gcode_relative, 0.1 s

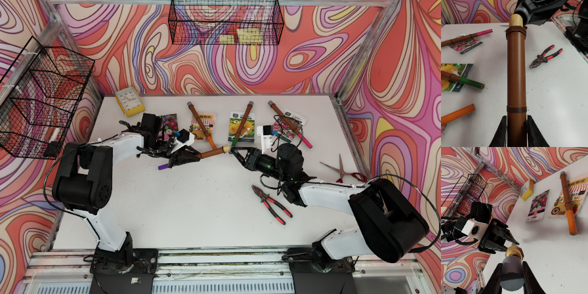R 299 -41 189, 55 82 -13, 44 -42 -79, 21. L 315 90 129, -1 -93 -37, -100 1 -1, 19. Camera -144 14 854, 57 -1 -82, -1 -100 1

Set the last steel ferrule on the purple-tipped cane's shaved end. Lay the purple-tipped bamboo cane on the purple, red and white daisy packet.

T1 G91 G1 X1.3 Y0.0 Z-2.4 A0.0 B0.0 C0.0 S0.0
T2 G91 G1 X0.0 Y0.0 Z0.0 A0.0 B0.0 C0.0 S0.0
